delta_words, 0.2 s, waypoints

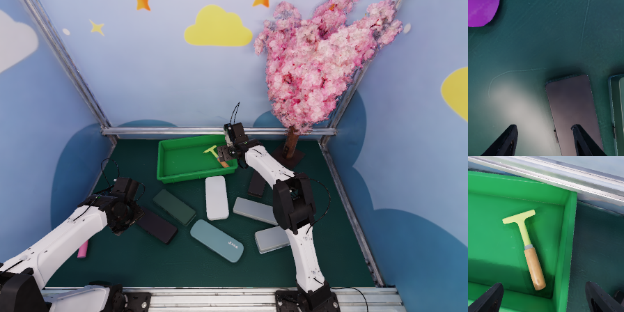R -10 683 612, -26 74 62, 93 2 36, 84. L -377 726 305, -25 93 26, 67 -2 74, 59. Camera 808, 1 76 65, 100 -1 0

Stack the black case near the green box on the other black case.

R right 42 up 1 near 9 cw 10 tipright 1 open 8 L left 37 up 8 away 8 tipaway 5 cw 10 tipleft 4 close 1
